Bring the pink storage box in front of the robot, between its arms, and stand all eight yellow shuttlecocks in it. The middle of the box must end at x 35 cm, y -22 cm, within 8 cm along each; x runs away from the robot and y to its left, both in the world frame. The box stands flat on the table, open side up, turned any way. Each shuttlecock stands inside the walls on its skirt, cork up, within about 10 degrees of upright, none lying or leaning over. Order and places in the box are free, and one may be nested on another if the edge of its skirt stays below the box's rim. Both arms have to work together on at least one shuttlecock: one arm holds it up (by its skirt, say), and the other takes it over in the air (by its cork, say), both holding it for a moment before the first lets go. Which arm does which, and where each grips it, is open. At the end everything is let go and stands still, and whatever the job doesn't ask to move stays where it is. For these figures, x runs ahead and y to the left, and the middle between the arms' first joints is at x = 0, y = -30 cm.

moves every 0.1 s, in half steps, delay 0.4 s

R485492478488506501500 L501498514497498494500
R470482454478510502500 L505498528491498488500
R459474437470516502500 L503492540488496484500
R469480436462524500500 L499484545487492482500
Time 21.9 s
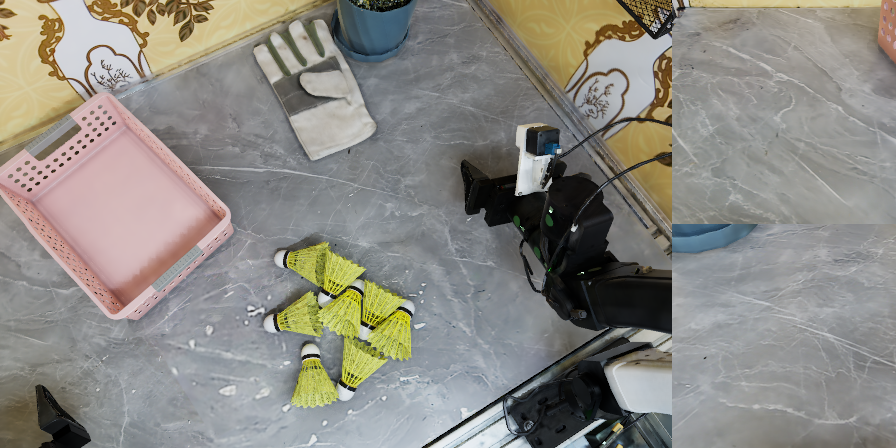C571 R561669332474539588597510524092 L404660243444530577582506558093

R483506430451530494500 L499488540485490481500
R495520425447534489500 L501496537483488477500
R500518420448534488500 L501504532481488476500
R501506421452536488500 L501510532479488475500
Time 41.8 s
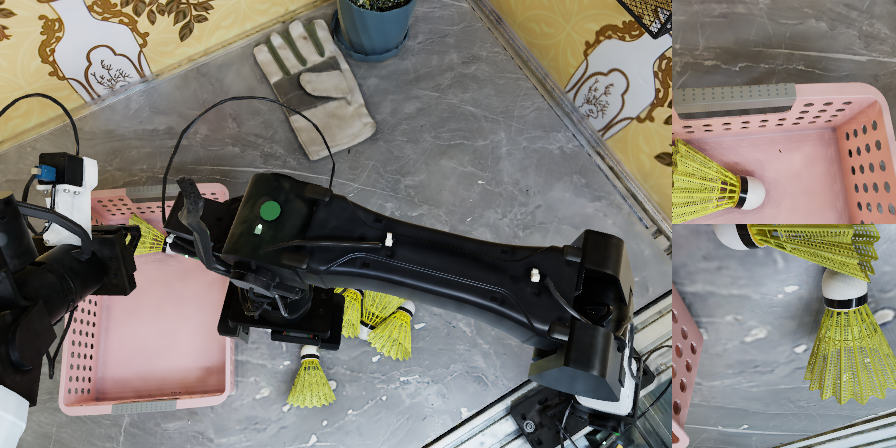C571 R487652264491594466599505487082 L441642295517574566598482495016

R502506505
R502506505 L501502503
R503506504 L502506501
R503506504 L503506499
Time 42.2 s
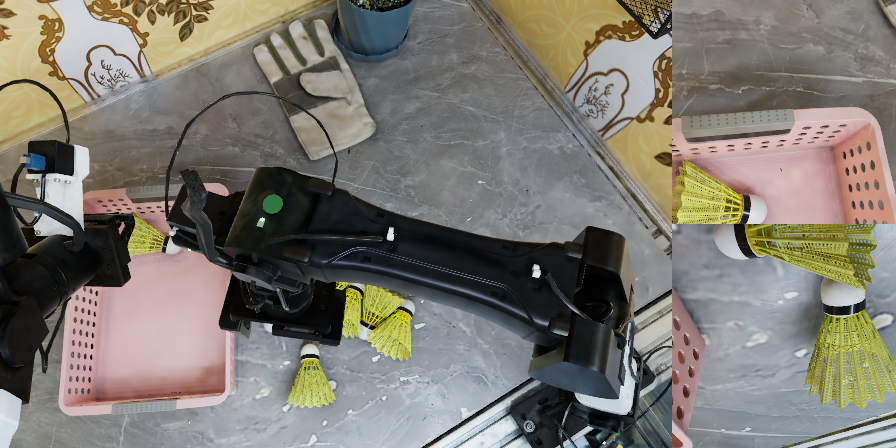C571 R487652265491594466599505487082 L441638296516572568598483495016

R501504503 L503504499
R498500504
R496498503
R496498503
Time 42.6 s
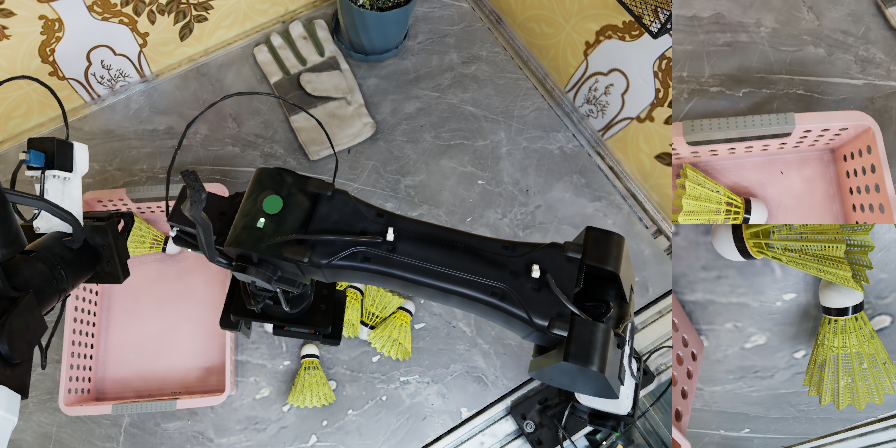C571 R487652265492594466599504487082 L441638297516572567598482495016

hold
hold
hold
R500494500512490507500 L500506500499486497514
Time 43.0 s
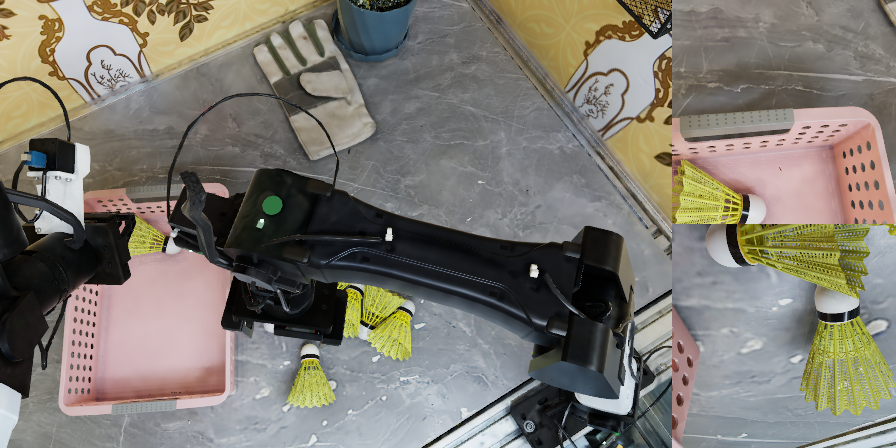C571 R487653265492594467599504487082 L441638297517572567598482495016

R499490502524480511500 L503512499496472495505
R500484500534470516500 L498518499492458494504
R496470500539466521500 L497524496490452493500
R494462503543464525500 L492524494490446493507
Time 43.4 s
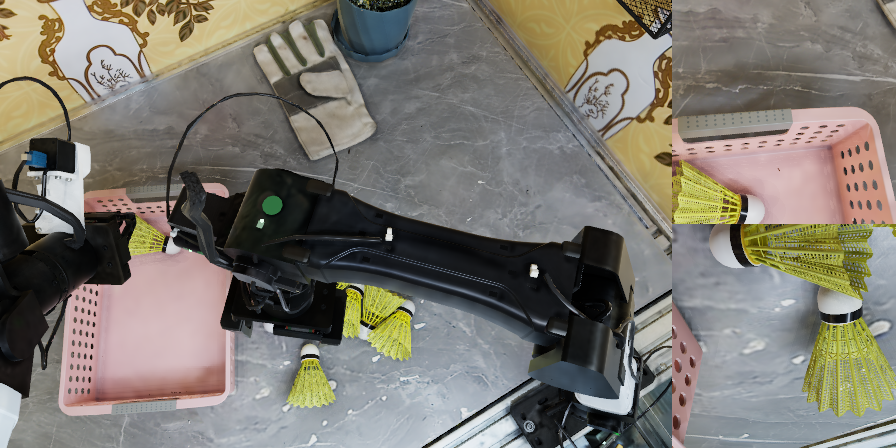C571 R487653265492594468599504487082 L441638297517572567598482495021

R493462510543464525500 L485524494490442493506
R494468511544464524500 L486524492490440493508
R491468513544464524500 L486526492490440493506
R489468512546464525495 L484530491489440492508
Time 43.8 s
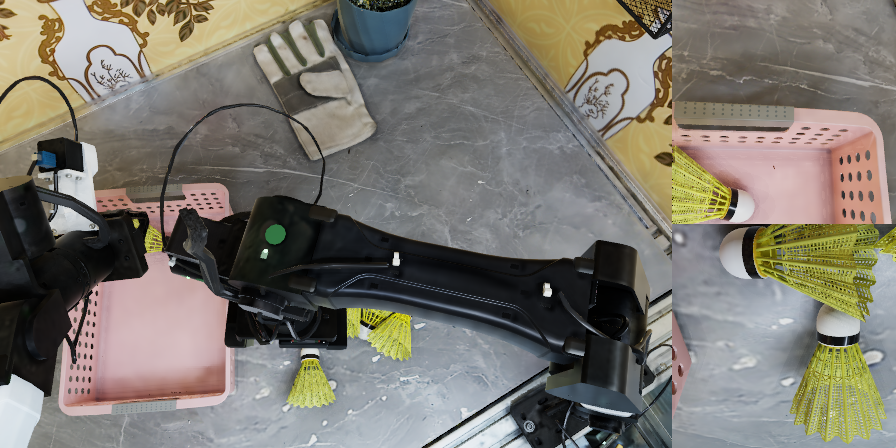C571 R488653264491597479600509502082 L443641297510575566597479509025

R486466513545464526495 L482534491488440493506
R484464512547464527490 L481532490486440492508
R483462514547464527493 L482524491488440493506
R482460513547464527492 L482520491489440494508
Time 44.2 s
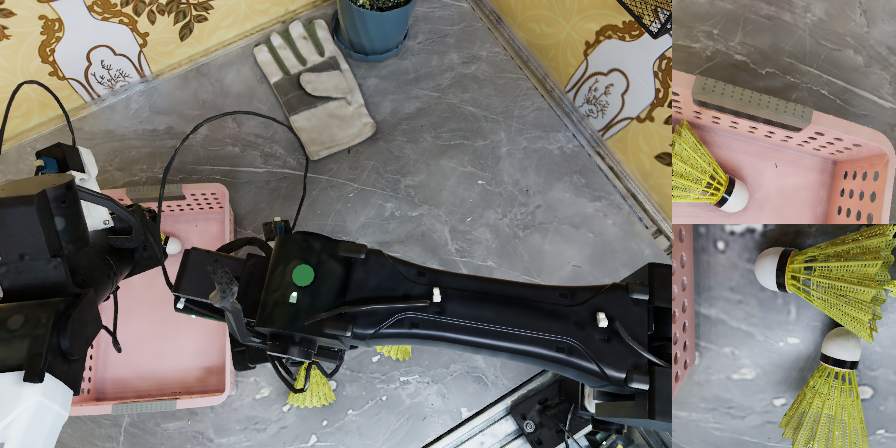C571 R488651264484599498595516525079 L444643297497577563591476535037

R482458513546464529495 L484522487489440494506
R477456513546464529493 L483526484487440495508
R477456513547464530495 L484526483487440495506
R475454512546464532493 L483526482486440497508
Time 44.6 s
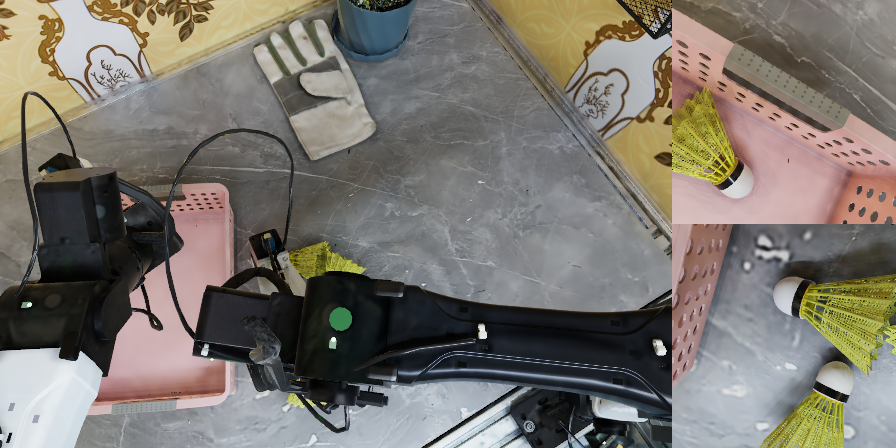C571 R489650264477597511589516544069 L445647298487581557580475554045

R476454510546464532495 L483526477486440497506
R474454511533476527500 L483520477488454501500
R470452509533476527495 L484520475487454500506
R471452507535474528495 L485520474487452500505
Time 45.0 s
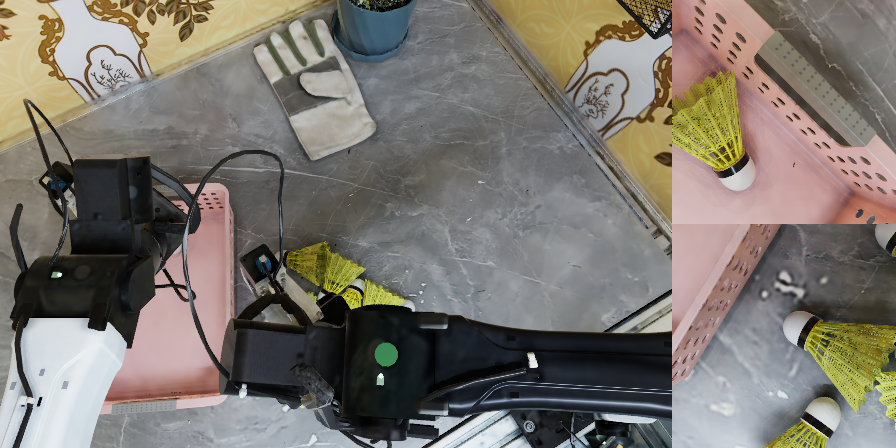C571 R490648264464590525575512565059 L445650298477585548561474575056

R479460505531478523500 L485518478487460502500
R480454503531476526495 L487522473486458501506
R475448505534474530495 L486524472484456500506
R480454503529478527500 L486518475486462504500
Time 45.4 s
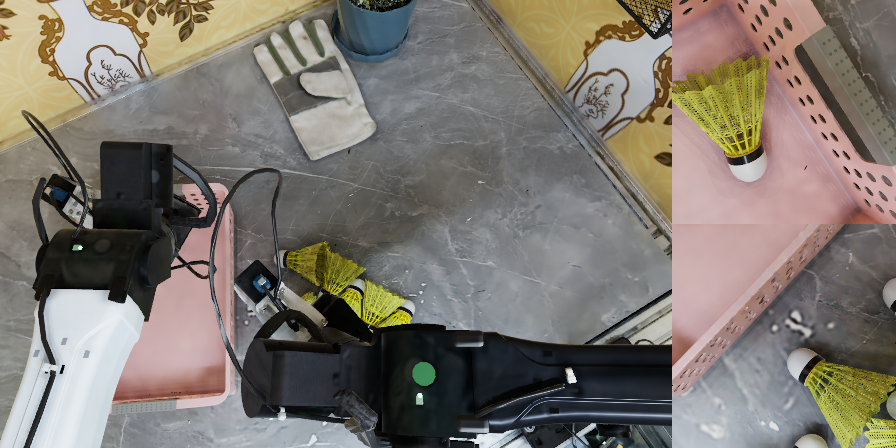C571 R489646265454583532565507575054 L445652298473587540546476585063

R477454501520486522500 L485516474488472505500
R474456502512494520500 L485512469489482508500
R479462500507496517500 L484506475493488510500
R484466500503498515500 L484504480494490511500
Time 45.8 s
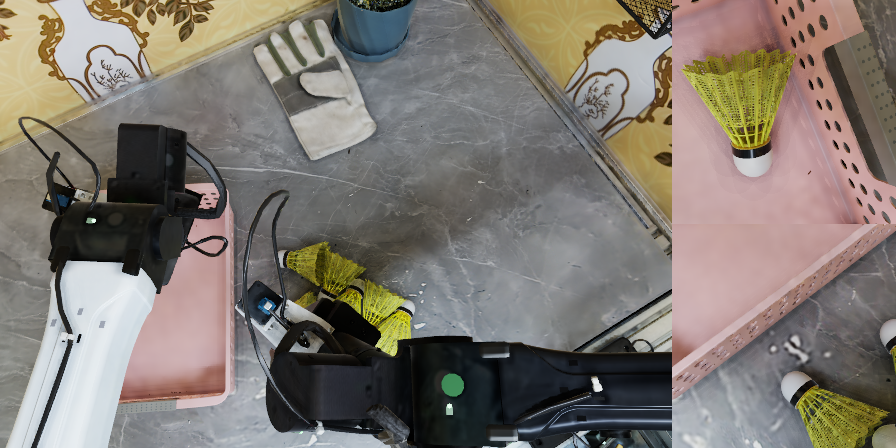C571 R489645265445575536553498585048 L446654299469590531528477593069

R487470500503500515500 L484504483494492511500
R489474499502500513500 L488504484494494508500
R494482499501500507500 L491504486495496504500
R497492501 L496504491
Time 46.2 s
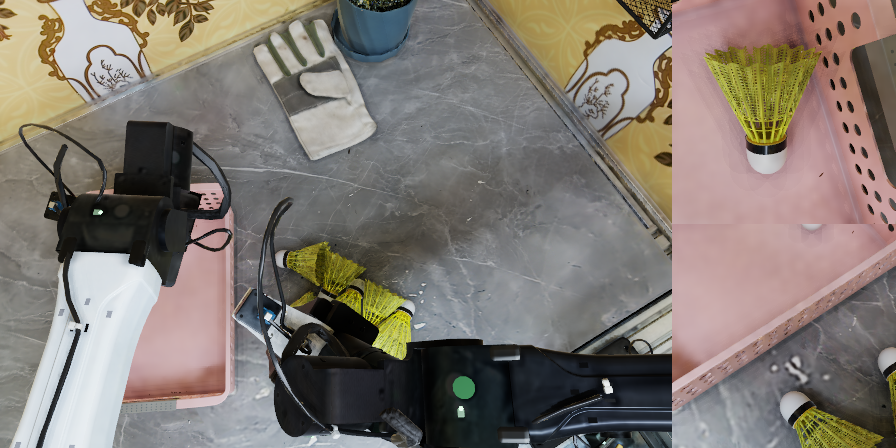C571 R487643265441572537550497586048 L445655297468591528524479595069

L497504496
L499504497
L501504498
L501504498
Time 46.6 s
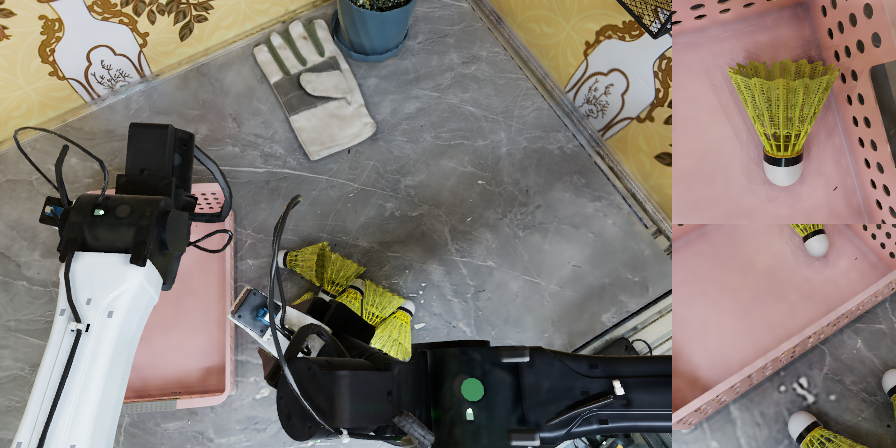C571 R486640265437568538550498586048 L444655296464590525521482596069

hold
hold
hold
hold
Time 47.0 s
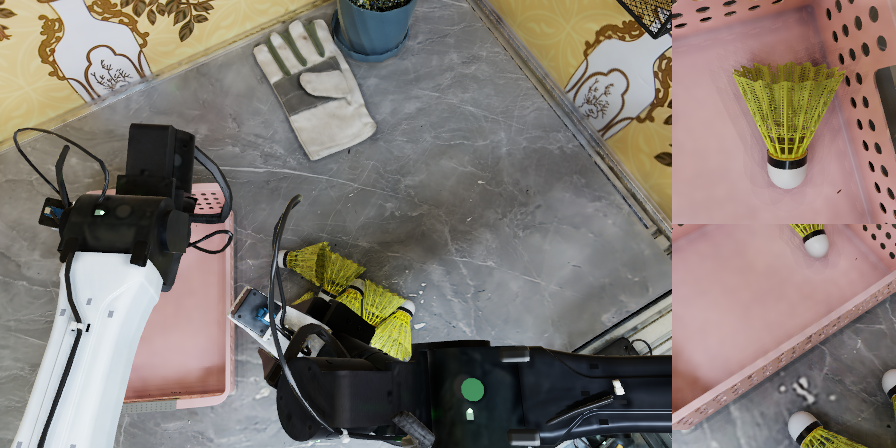C571 R486640265437568538550498586048 L444655295464590525521482596069

L493524510500498500500
L485548519
L479570527500496500500
L471582532500494500500
L464582533503492499500
L463574535505494498500
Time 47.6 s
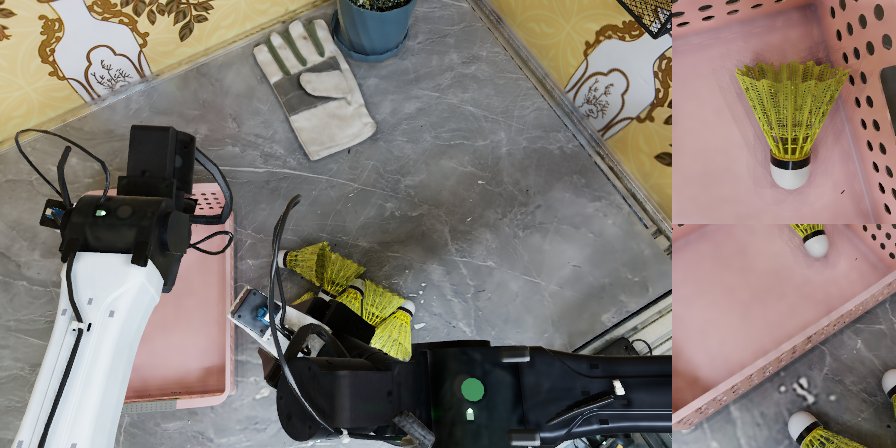C571 R486640265437568538550498586048 L444656295464590524521483596069

L467562532507496499500
L471552532507498499500
L479540527
L483534523
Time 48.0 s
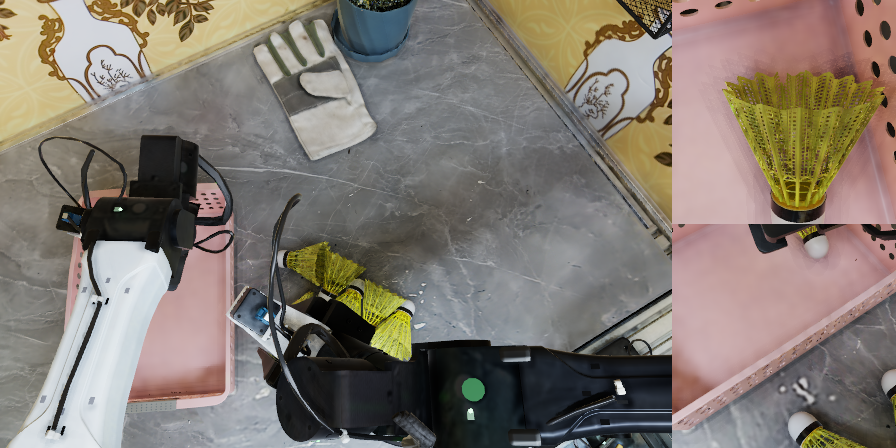C571 R486640265437568538550498586048 L440669298463591521519485597069

L486528517
L488524514
L490518510501502498495
L492514507501502498495
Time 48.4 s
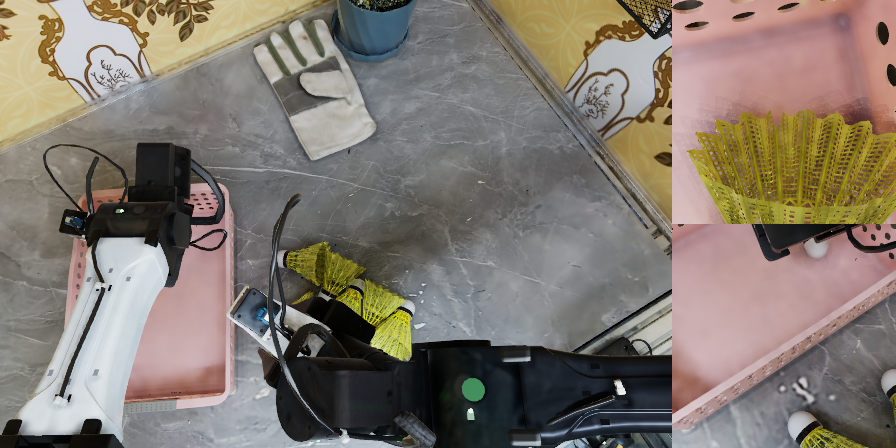C571 R486640265437568538550498586048 L436678301462590522516483597069

L493510505501502498490
L493510505498502499490
L494510503498502499490
L493508505498502499490
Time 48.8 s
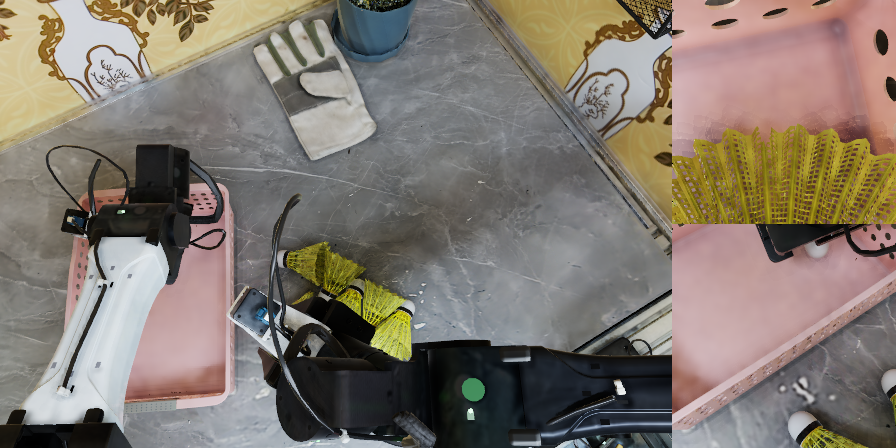C571 R486640265437568538550498586048 L436680302462590523517483597067

L494504506501502498490
L498498508503502499490
L501494507503502499490
L503494506503500499490
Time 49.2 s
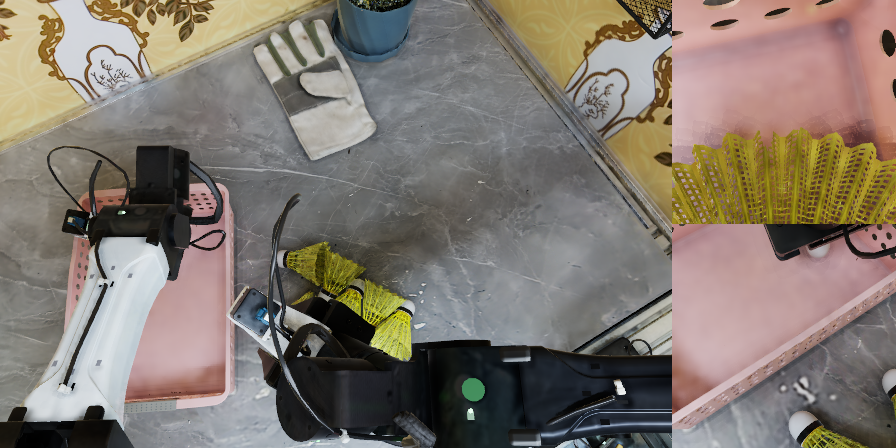C571 R486640265437568537550499587048 L435681302462590522517484597050

L502494505503500499490
L503496504503500499495
L501496503501500498495
R498498504500500504500 L502470501500500500495
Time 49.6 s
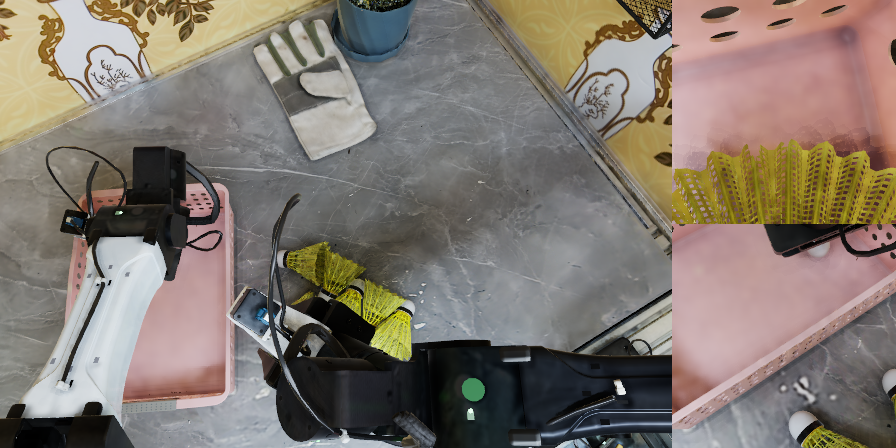C571 R486640265437568537550499587048 L435682302463590522518484597042

R495494509500500509500 L500444500500500500505
R492492511501500512500 L499422497
R492492514501500514500 L500414491
R496494516501500514500 L500410484497498496500
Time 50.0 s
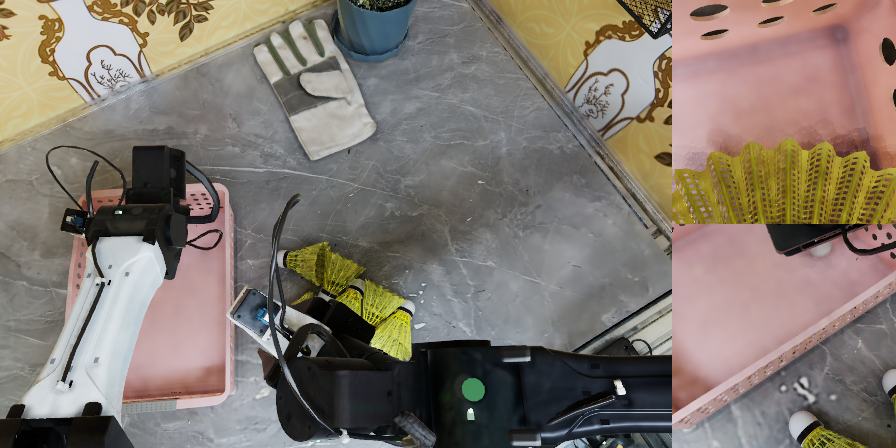C571 R486640265437568537550499587048 L435681303463590523518483597042

R497494514501498514500 L501410480498498495500
R496486516503498515500 L504418475504498480500
R496482516502498517500 L505422473511496467500
R494480515502498517500 L511420472516496457500
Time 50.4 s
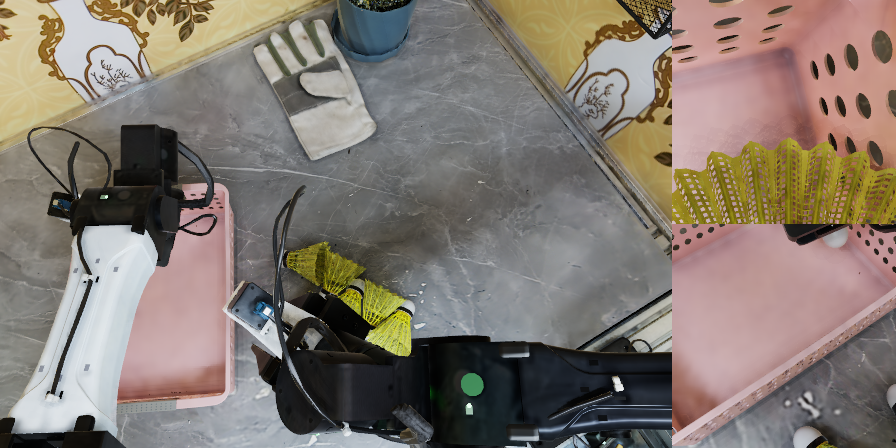C571 R484639266434565537550501586048 L435670306463590525518480596042

R497482514502498517500 L519416474521496452500
R495482513501498519500 L533424472522496451500
R497484514501498519500 L544436469521496448500
R497482514503498520500 L550444470522496446500
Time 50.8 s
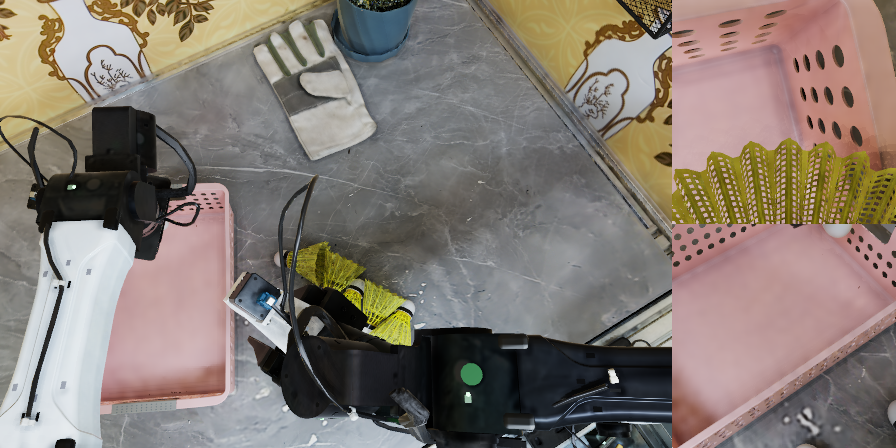C571 R483639268431562537550503587048 L435662305472592526515477596042

R495480513503498520500 L551444473525496445500
R495478513503496520500 L552442476528496447500
R494476515503496520500 L553440478531494446500
R496478516503498520500 L555442477531494446500
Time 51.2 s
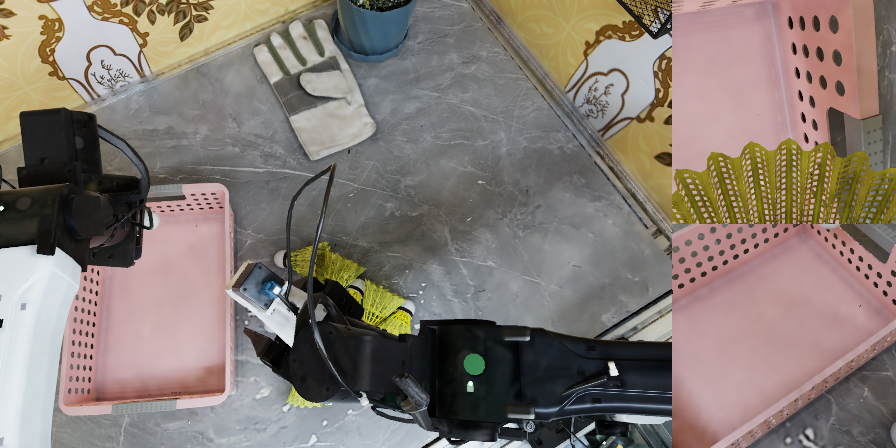C571 R482638270428558537550506587048 L437653301493594534506466594042

R495478513504498518500 L554446479531494446500
R496478512502498517500 L557452478534496446500
R496478512501498519500 L557458478534496446500
R498482512502498517500 L555462482532496449500
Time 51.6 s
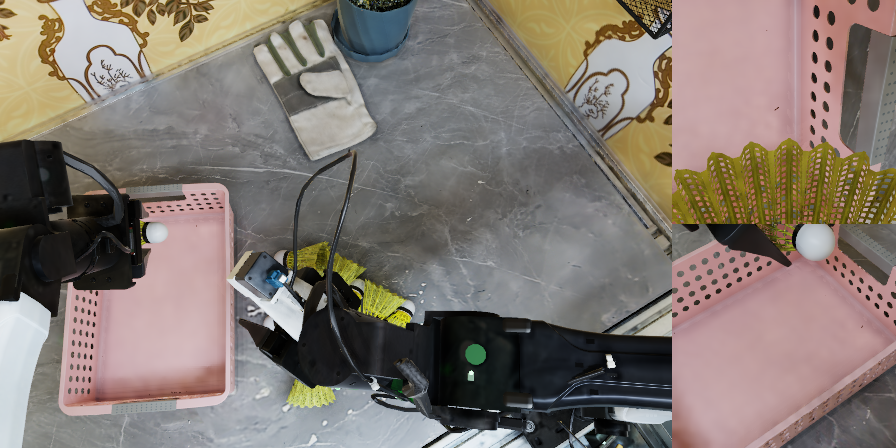C571 R480636273423552537549510587048 L444649295516588544492457590042

R499484511502498517500 L549460490532496454500
R500484509503498515500 L541460495531496460500
R501484507502498513500 L528460499524498472500
R502486505503498511500 L523460499522498476500
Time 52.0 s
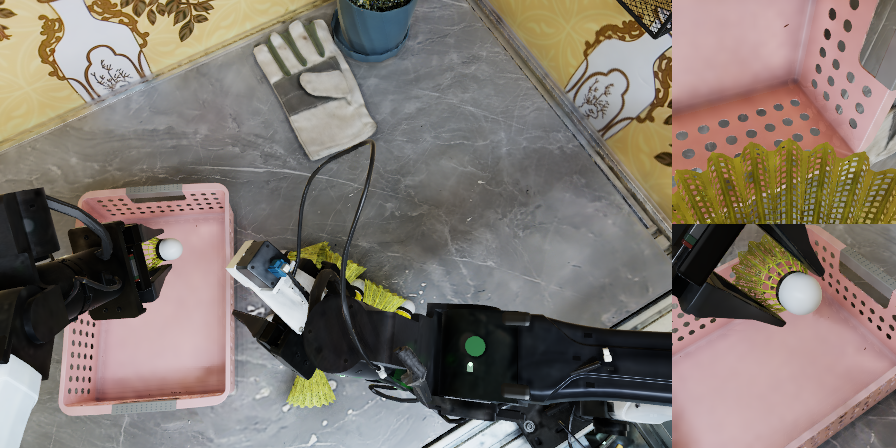C571 R479635275420548537548513587048 L451648289535578553477452585042

R503488506503498511500 L522462498520498479500
R503490506503498511500 L522468489519498478500
R505492507502498508500 L522470489519500478500
R503490506502498508500 L522468489519500478500
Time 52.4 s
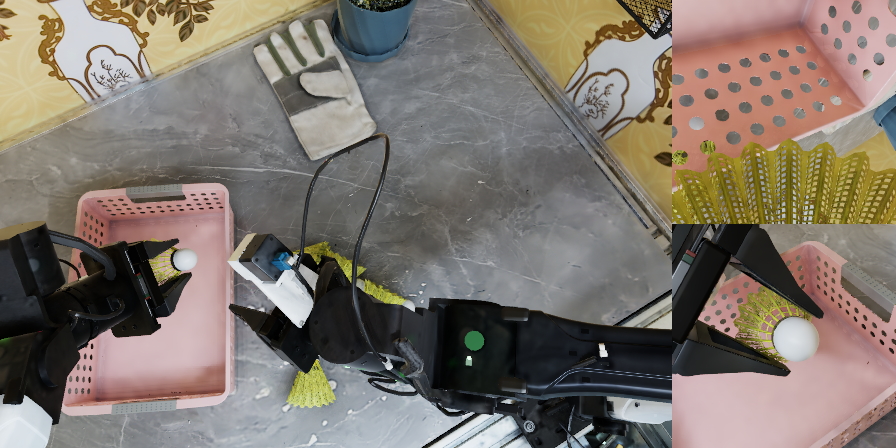C571 R478634276418545537547514587048 L455648288544568559469450581042

R504490505502498508500 L519468490518500480500
R505492503502500508500 L515468492516500483500
R505494503502500505500 L511466497513500489500
R506496501 L508468498511500492500
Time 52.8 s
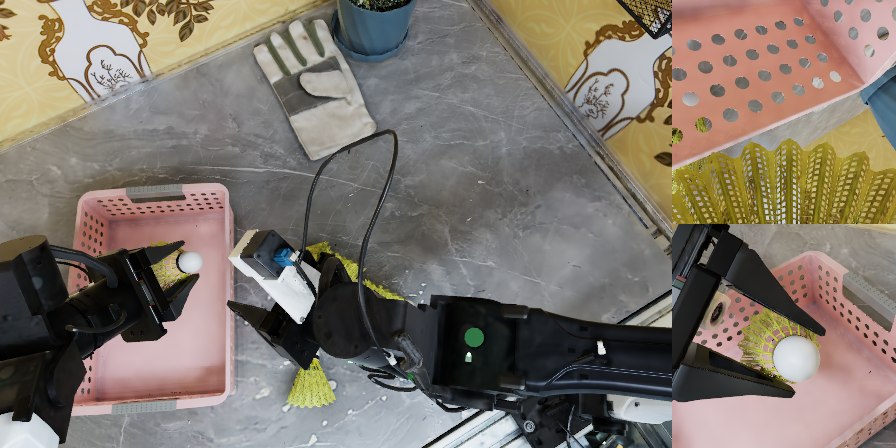C571 R478633277417542536546515588048 L458648287549561563463449578042

R506496501 L507470495510502494500
R506496501 L507472495509502496500
R505494503 L506474492509502496500
R502492501 L506478494507500495500
